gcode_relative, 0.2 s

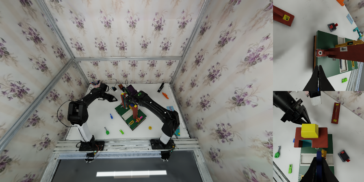R 321 1 230, 45 40 -80, 66 -75 0, 9. L 392 130 128, 11 -68 -73, -67 -59 45, 0. Camera -128 -71 883, 65 -1 -76, -2 -100 0

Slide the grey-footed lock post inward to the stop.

T1 G91 G1 X0.0 Y0.0 Z0.0 A0.0 B0.0 C0.0 S0.0
T2 G91 G1 X9.0 Y-2.6 Z-14.6 A-0.7 B3.0 C-0.7 S0.0
